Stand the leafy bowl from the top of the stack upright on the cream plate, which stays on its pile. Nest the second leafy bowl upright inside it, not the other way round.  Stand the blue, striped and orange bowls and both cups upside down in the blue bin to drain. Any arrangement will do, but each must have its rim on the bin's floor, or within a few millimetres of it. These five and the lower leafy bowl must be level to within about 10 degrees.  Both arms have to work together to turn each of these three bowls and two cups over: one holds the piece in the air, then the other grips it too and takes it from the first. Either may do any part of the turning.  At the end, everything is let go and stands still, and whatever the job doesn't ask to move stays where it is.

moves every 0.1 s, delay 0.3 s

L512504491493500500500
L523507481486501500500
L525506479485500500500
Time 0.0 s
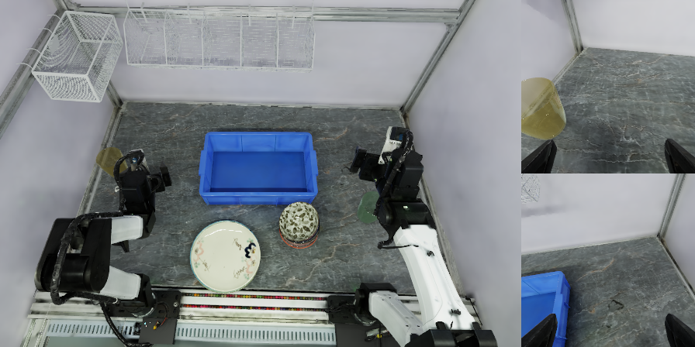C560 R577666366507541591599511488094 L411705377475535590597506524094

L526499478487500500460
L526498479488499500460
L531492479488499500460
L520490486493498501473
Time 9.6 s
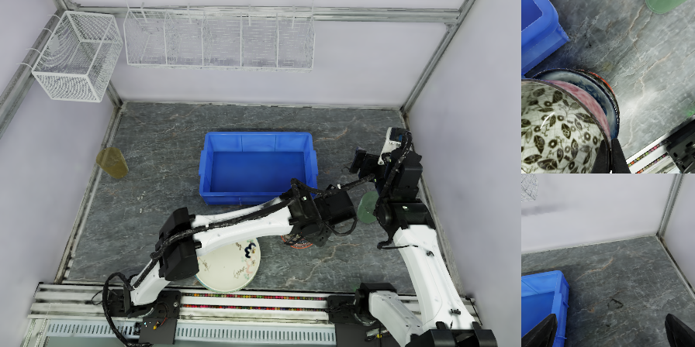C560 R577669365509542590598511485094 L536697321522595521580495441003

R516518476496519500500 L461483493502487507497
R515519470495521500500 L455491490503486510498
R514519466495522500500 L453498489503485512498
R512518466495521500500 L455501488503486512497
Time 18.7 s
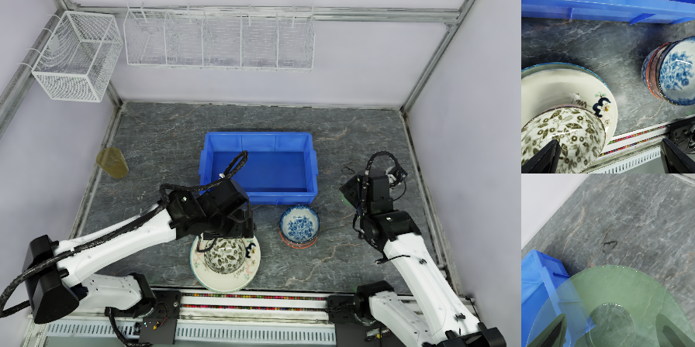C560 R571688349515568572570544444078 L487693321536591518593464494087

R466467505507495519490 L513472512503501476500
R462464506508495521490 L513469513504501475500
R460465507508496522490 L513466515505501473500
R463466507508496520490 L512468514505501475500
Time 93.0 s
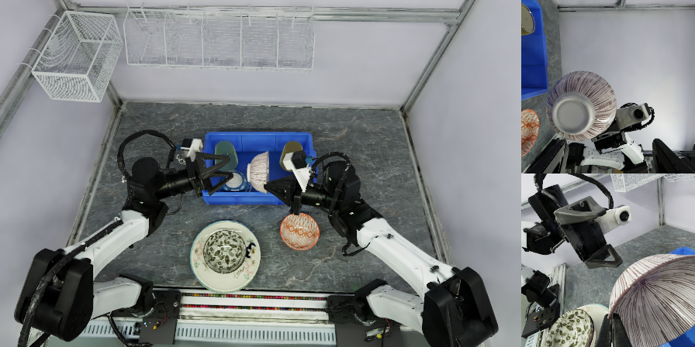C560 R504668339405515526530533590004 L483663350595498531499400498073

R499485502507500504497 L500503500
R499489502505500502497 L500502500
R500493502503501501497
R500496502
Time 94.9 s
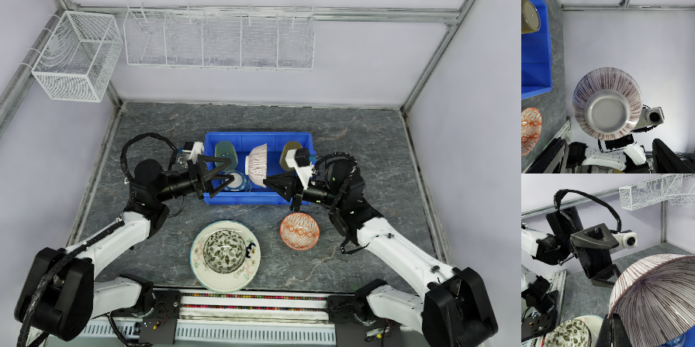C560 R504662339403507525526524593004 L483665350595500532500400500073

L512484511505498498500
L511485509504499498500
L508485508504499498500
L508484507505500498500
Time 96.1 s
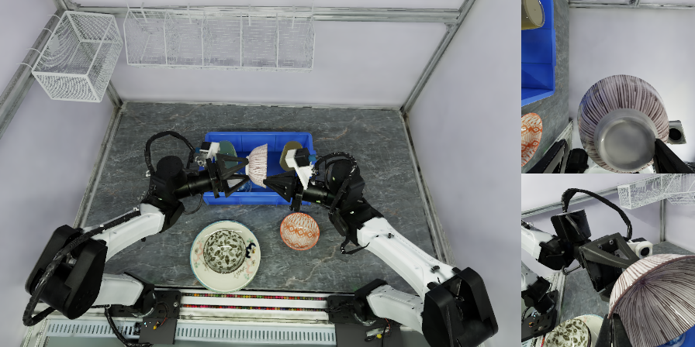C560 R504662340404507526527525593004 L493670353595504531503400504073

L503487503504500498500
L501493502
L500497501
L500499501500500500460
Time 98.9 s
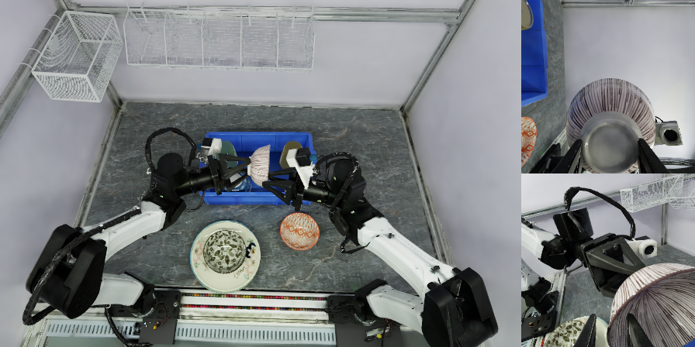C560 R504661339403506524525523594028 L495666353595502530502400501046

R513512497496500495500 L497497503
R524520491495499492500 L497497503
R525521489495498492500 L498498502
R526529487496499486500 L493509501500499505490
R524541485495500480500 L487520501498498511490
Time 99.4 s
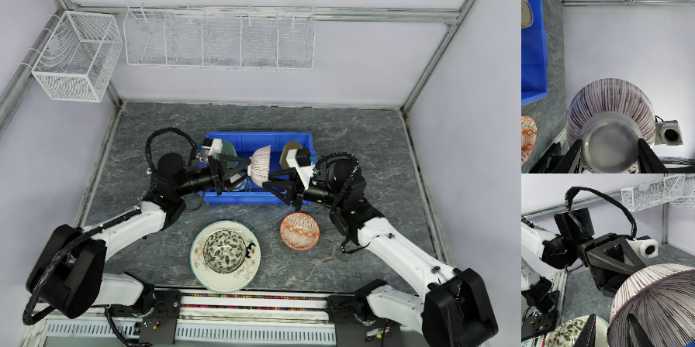C560 R505661339403507524525524594028 L495666353595502530502400501046

R522545484496500474500 L487524507499497519490
R519540483498500472500 L490523511500497524490
R516537484500500471500 L496517515503497527490
R516540483499500469500 L497518518503497529490
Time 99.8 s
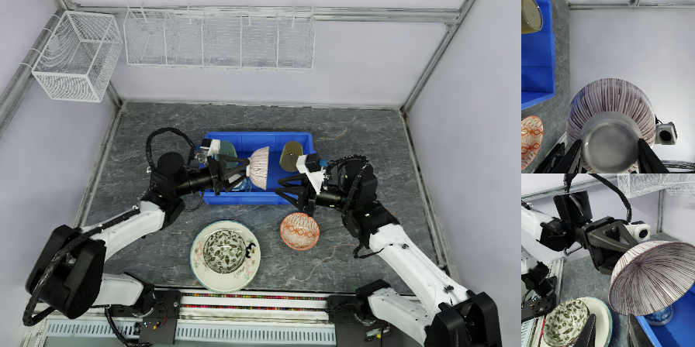C560 R512664337404515525528521594028 L494668354595505531505400502046

R516543482499500468500 L497524518502496531490
R517542482499500467500 L498531519500496533490
R518542483499500467500 L499536517498497534490
R519540483499501467500 L499536516497497534490
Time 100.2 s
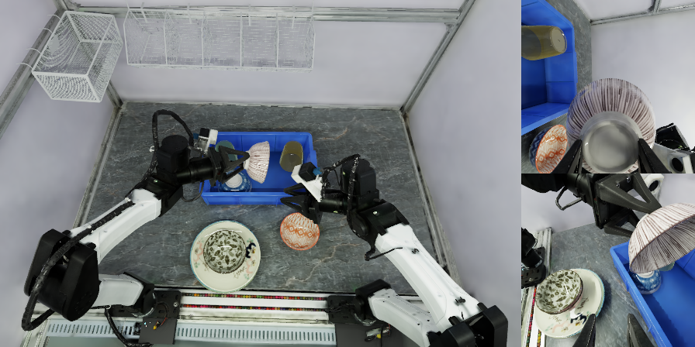C560 R516671334411537527533512594028 L492669359591522536525403498046

R520540484499501467500 L497533516498497534490
R521540485499502467500 L496531516499497534490
R522540486499502467500 L496529515499497534490
R522539486499502467500 L495529515499497534490
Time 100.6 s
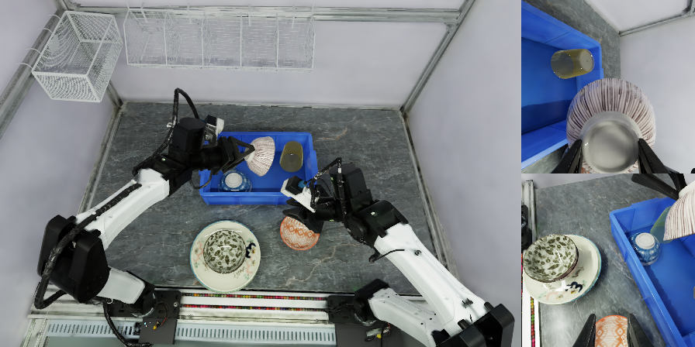C560 R518680328426562527534500594028 L494673369577547542554416496046

R522537486500502467500 L494529515499497534490
R523536486500502467500 L492528514498497534490
R523535486500503467500 L491528514498497535490
R524534486500503467500 L490527513498497535490
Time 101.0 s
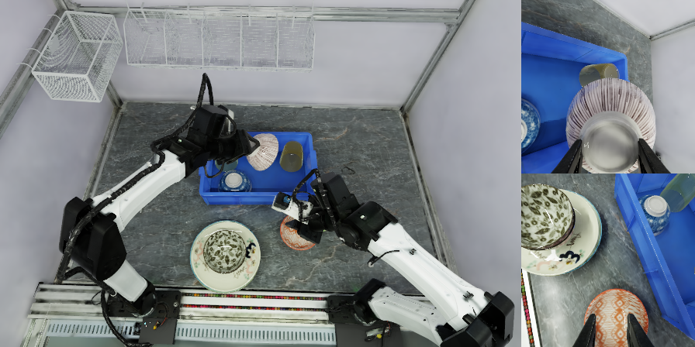C560 R521689324446580527532490594028 L496677376560565547575434496046

R524533486500503467500 L489527511498496535490
R524530487501504469500 L487526508497496534490
R523523491501504475500 L486523503496497528490
R521517492500503480500 L487519501497498523490
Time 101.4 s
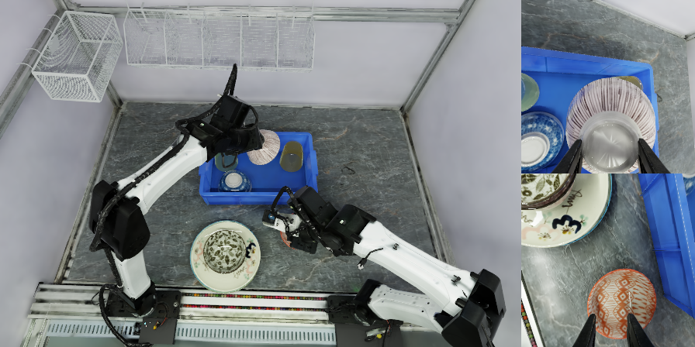C560 R522697319467590527526482595028 L498680383542576550589454496046

R518513494500502484500 L489516499497499518490
R515512492499500485500 L493513500498499515490
R514512492498500486500 L496513500498500513490
R514511492498500487500 L497513499498500512490
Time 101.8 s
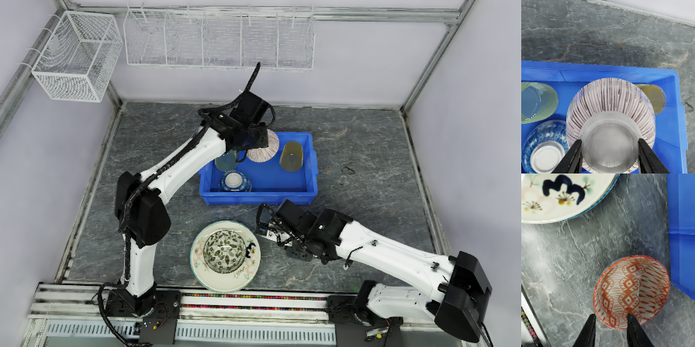C560 R524704316488595527522476595028 L499684388522582552597476498046

R514511492498500488500 L497514498497500511490
R514511491498499488500 L497513499497500511490
R514510492498499488500 L496513498497500511490
R515509493498500489500 L494513496497500510490
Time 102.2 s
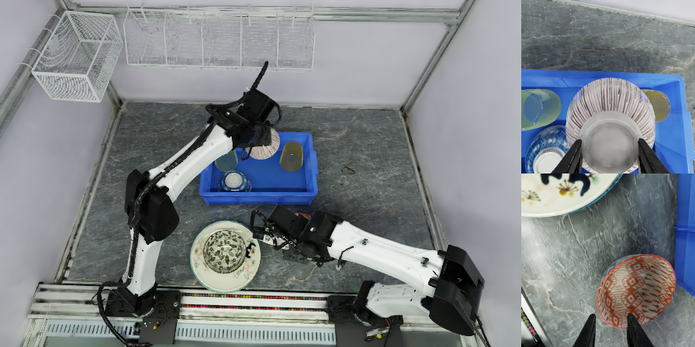C560 R524706315494596527519475595028 L500684391517582554598481498046

R515507495498500490500 L492513493497500509490
R515505496498500491500 L491513492497500509490
R515505496498500491500 L491512492497500508490
R515505496498500491500 L491512492497500508490
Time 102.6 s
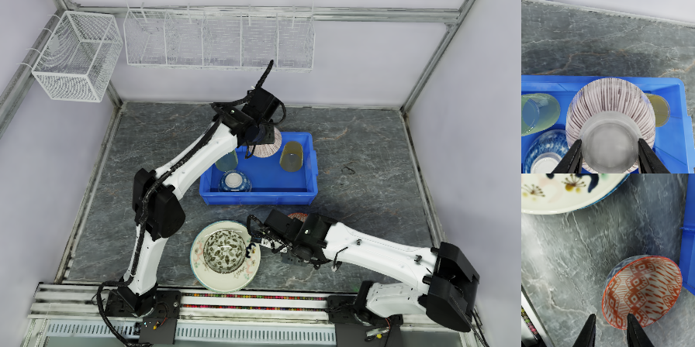C560 R524707314496596527517474595028 L502684392516582555598483498046

R513505496498500492500 L493512493496500507490
R510503497499500495500 L494511494497500506490
R506501498500500497500 L495509496497500504490
R503501499 L497506498
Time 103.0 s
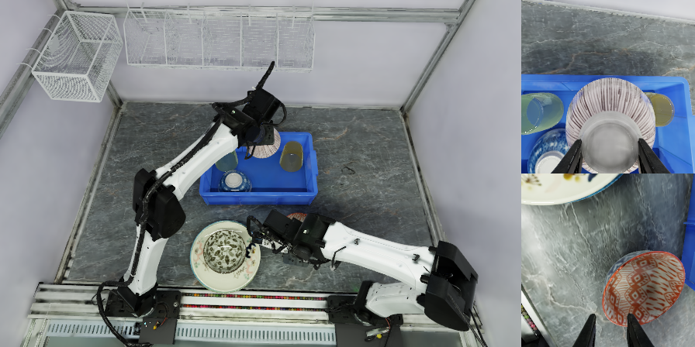C560 R525708313499597526517474595028 L501684392514583555599485498046

L499505499
L500504500
L500503500
L500502500
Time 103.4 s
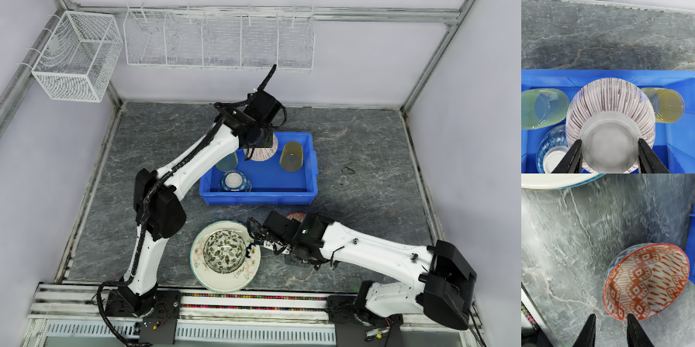C560 R527709313504597526516474595028 L499686390510584553599490498046

hold
hold
hold
R500507500500500501500 L500515500497500502490
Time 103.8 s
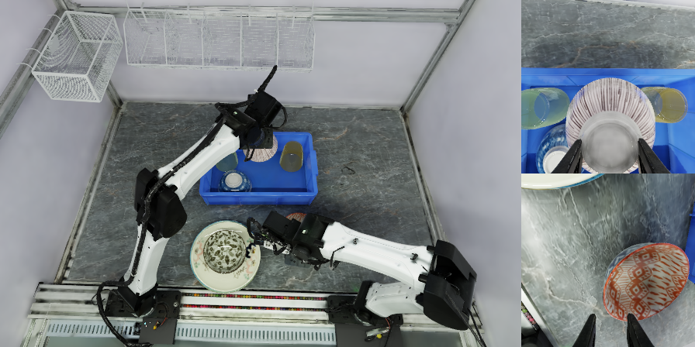C560 R527709313504597526516474595028 L499687390509585552600490498046

R498513502500500502500 L500530501493500504490
R497517503501499503500 L501540501490500505490
R496518504 L501546502489500506490
R496518505500499502500 L503540504490500504490
R496515505 L504524506494500502490
R497515505 L506518509497500499490
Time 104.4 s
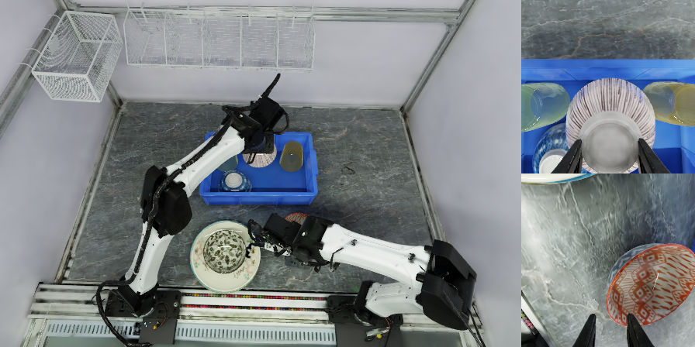C560 R528712312504597526516474595028 L499698390504589546600496498046

R500516505 L507518510498500498490
R502515504499500500500 L506518508498500498490
R503515503498500499500 L506517507499500497490
R501511502 L504512504499500497490
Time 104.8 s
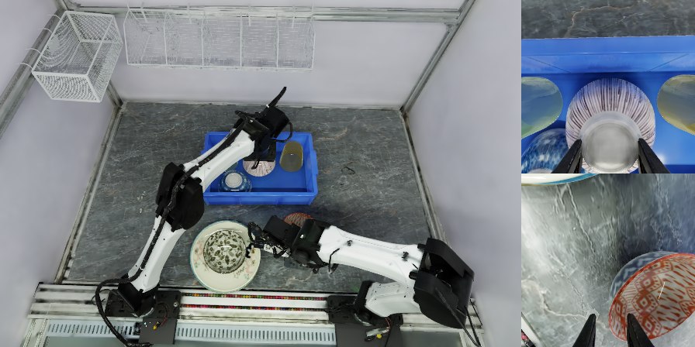C560 R527715313503596526515473595028 L500710391499592539600502498046

R501508502 L503508502500500497490
R500505501 L502506500499500497490
R500505501 L501504499
R501505501499500500471
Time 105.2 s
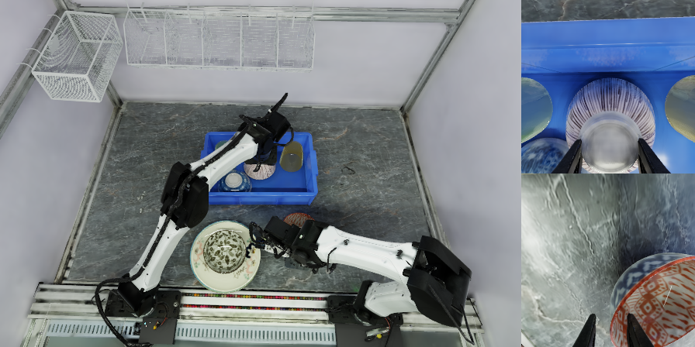C560 R528718313504596526515474595028 L501717392497593538600504498046

R501505501499500500471
R501504500499500500489
R500504500
R500504499
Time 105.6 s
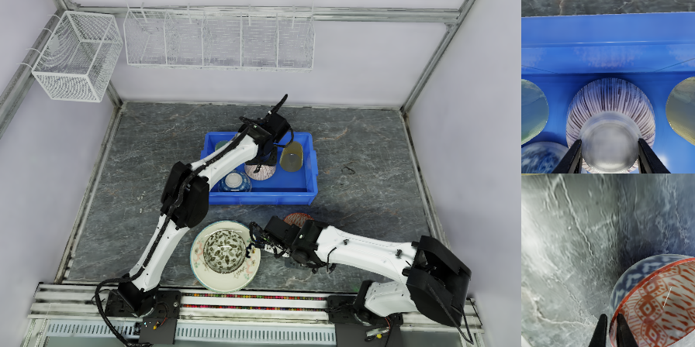C560 R528719314504596526515474595011 L501718392498592538600503498046

R500504499
R500503499
R500503499
R502501498498500499497
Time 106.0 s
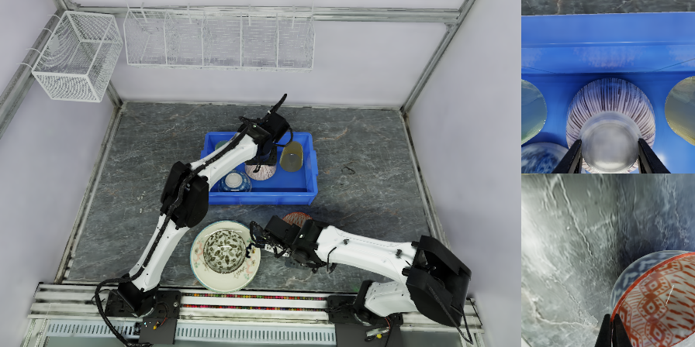C560 R528719314504596526515473595004 L501719392499593537600502498046

R504499497
R503494496497501499497 L499499498500500500516
R503489494497501500497 L500499499500500500516
R497480489496502506497 L498491497499500501514
R492472485496502511497 L497480498
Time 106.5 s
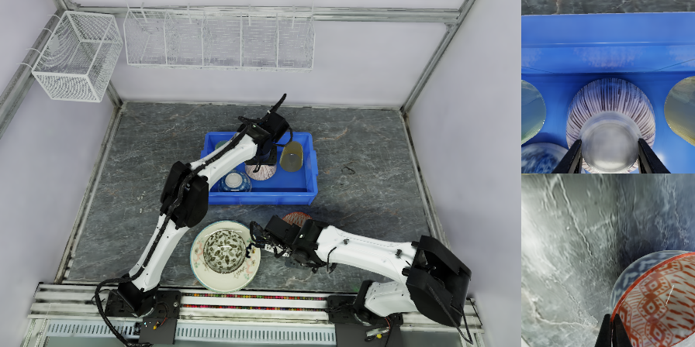C560 R528719314504596526515474595004 L501719392499593537600501498046

R487466483497502517497 L502465502503500497500
R482463486499501521497 L507453506507501492500
R481467489500500520497 L510450509509501490500
R480467492500499521497 L509445503510502484500
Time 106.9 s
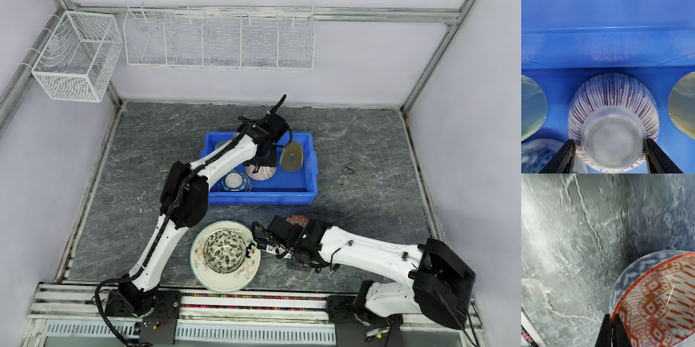C560 R528717311500598521517479596004 L501719391499594535600502498060

R479467495500499523497 L509447497510503478500
R477464501500499526497 L502455488507503474513
R475461506500499529497 L499459487507503471513
R474459514501500530497 L499461488507503469508
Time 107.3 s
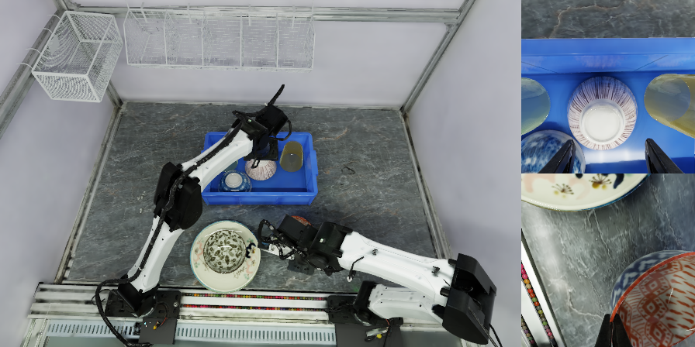C560 R525709308483596520521483596004 L503708390508592539600492496060

R472458517501499530497 L501463488506504468500
R471455520502498531497 L504461488507504467500
R470452522503498533497 L505460488507505466500
R469448525505498534497 L504459487507505467500
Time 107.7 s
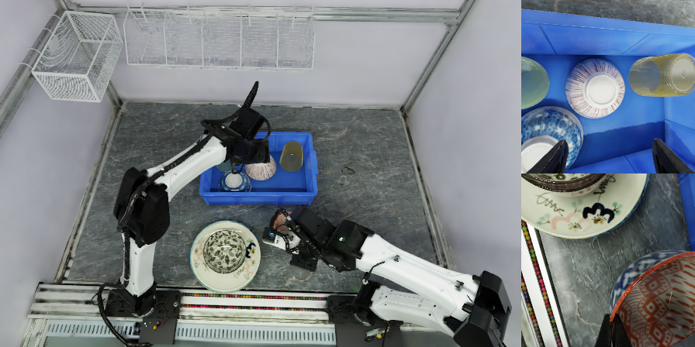C560 R522702309463591519527491596004 L498699381530587538595469495073

R468444527506497535497 L504457487507505466500
R469442528507497535497 L504456486507505466500
R469440529507497536497 L503456485507505467500
R469438529508497536497 L502455485508506467500
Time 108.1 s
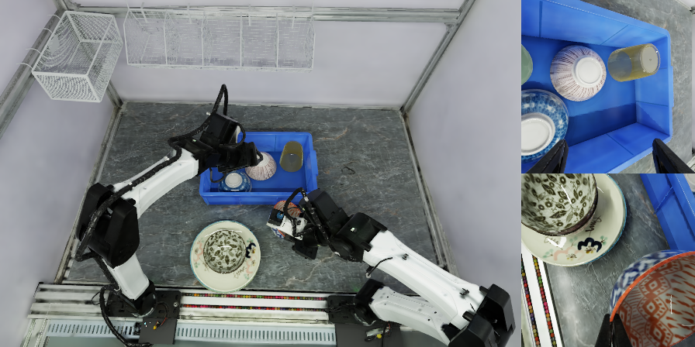C560 R519697315447583519532499595004 L494693374551577537585447494073

R470437528508497536497 L501453485508506467500
R472436526508498536497 L500453484509506467500
R474434525508498536497 L499451483509506467500
R475433522508498536497 L498450482510506467500
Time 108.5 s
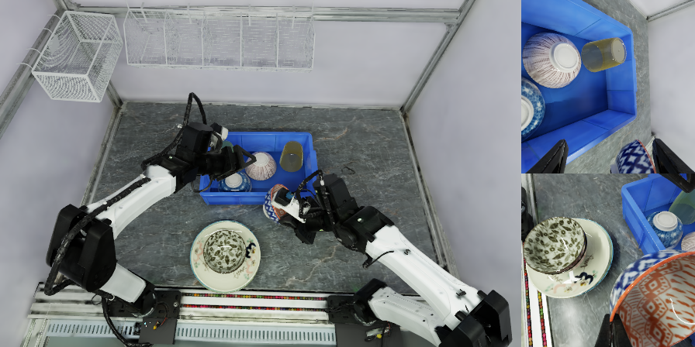C560 R514688325427565522535508593004 L491685366574557536563423493073

R477430521509498536497 L496448481510506467500
R478429518510498536497 L494447480511506467500
R481426516511498536497 L493446478511506467500
R484435511511497530497 L494456482510505474500
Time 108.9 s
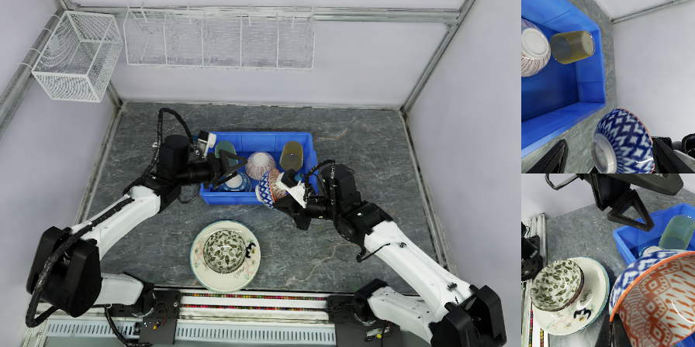C560 R510679333414545525536518591004 L488678359587533535538408492073

R488444507512497524497 L496465487509504481500
R491452503512497518497 L497473492508503487500
R494459501511497515497 L497480493507502491500
R495462500510497513497 L496485494506501493500
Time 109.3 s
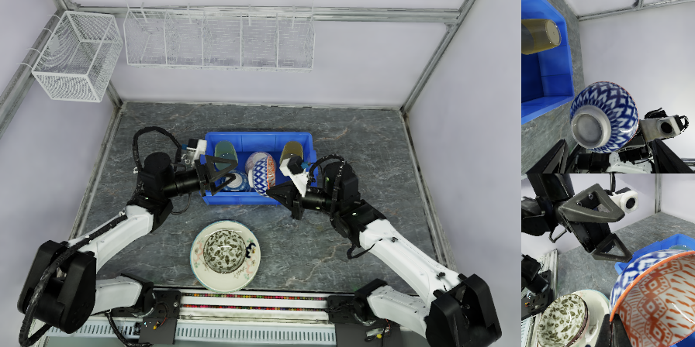C560 R506672338407524527534528590004 L485671353594509534513401491073

R495465500510498512497 L495488494505501494500
R495466500510498511497 L496490496505501494500
R496466500511498510497 L497490498505500495500
R497465499512498510497 L498489500506500496500
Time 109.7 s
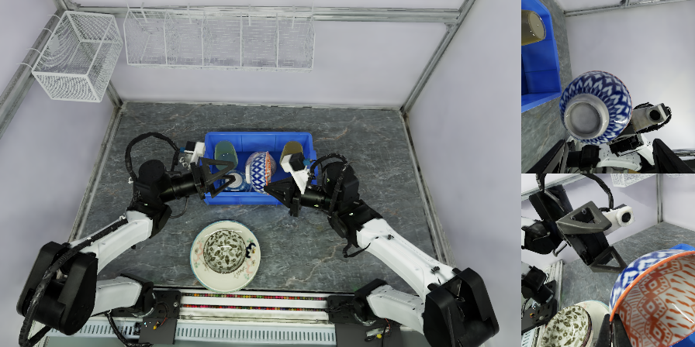C560 R504670339405518527531531590004 L484668350595502532505401491073

R497465499512498509497 L499489502506500498500
R497466498512498508497 L499490502505500498500
R497466498512498508497 L499491503505500499500
R498468499512498508497 L499491503505500499500
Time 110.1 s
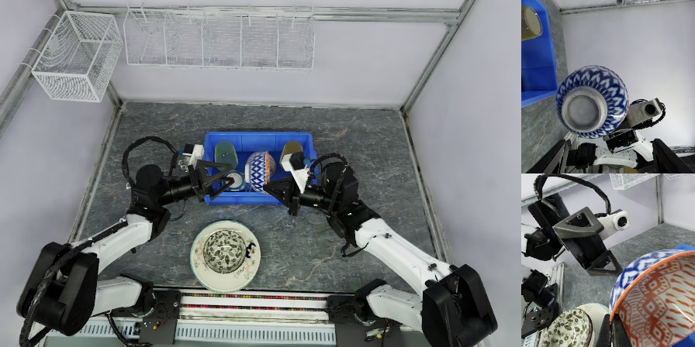C560 R504670340405516527531533589004 L483668349595499531502400491073

R498471499511499507497 L499492503505499499500
R499475499509499505497 L500493503504500499500
R499480499507500504497 L500495503
R500486501504500502497 L500497503
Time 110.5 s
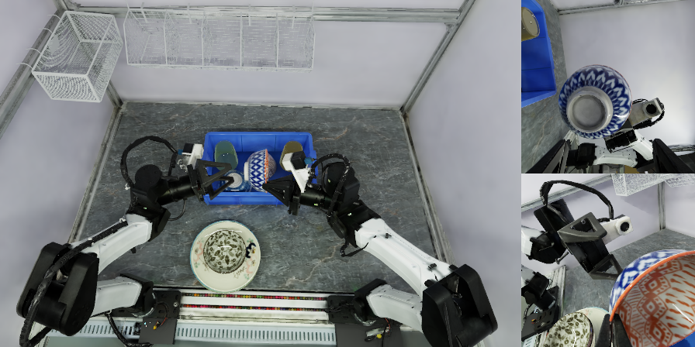C560 R503667339404512527529530591004 L483667349595497531501401489073

R500491502 L501498502
R500496502 L501497502
L501498501
R500503500
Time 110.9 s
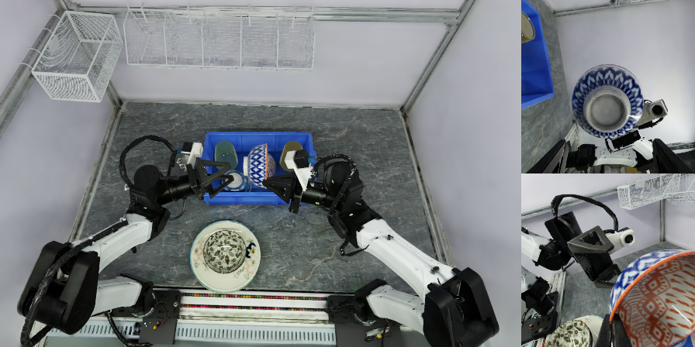C560 R503663339404507527527526593004 L483666349595496531500401487073

R500503501
R500503501
R500503501
R500503501
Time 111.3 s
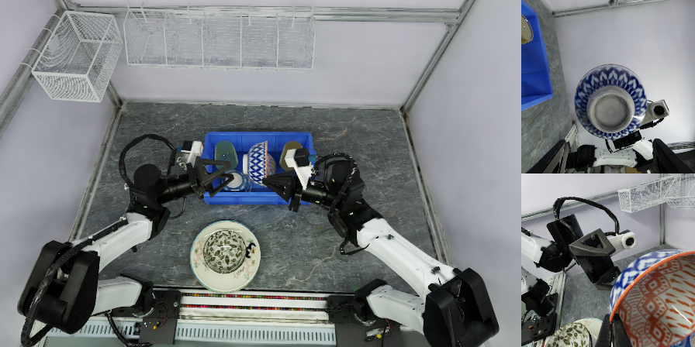C560 R503661339404506526527525593004 L483666349595496531500401486073

R500503501
R500503501
R500502501
hold
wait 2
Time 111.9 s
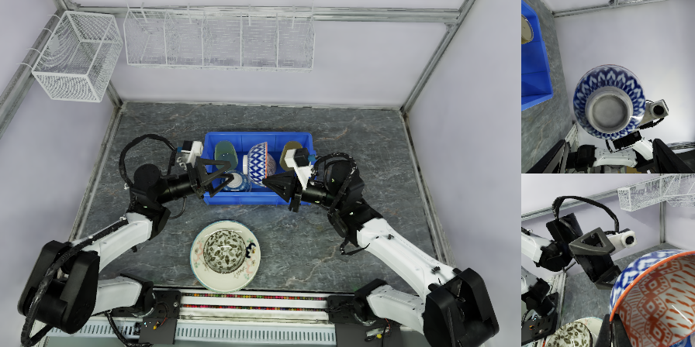C560 R503661339404506526527525593004 L483666349595496531500401486073

hold
L506499506500499499500
L511498511500499497500
L511497513501499497500
L512494511501498497500
L510492508502498497500
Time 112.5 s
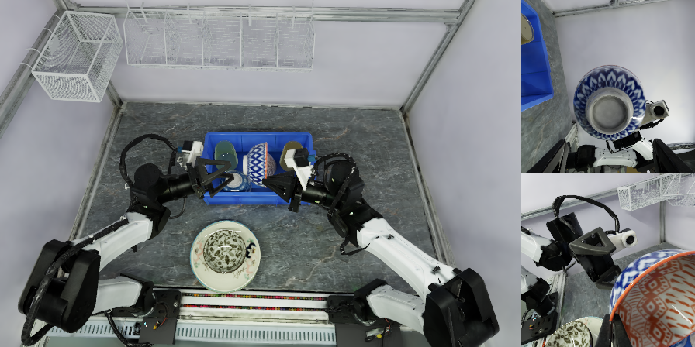C560 R503661339404507526527525593004 L483666350595496531500401487073

L511491506501498497500
L509494506
L509495505
L509495504500499498500
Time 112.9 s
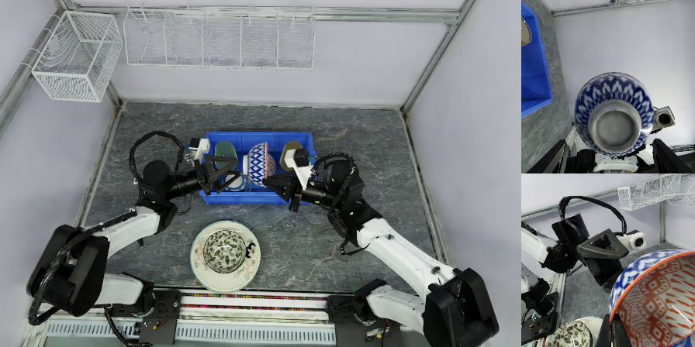C560 R503661339404507526527525593004 L487667353595495531499401487073

L509494504
L508494503
L505494502
L502496502
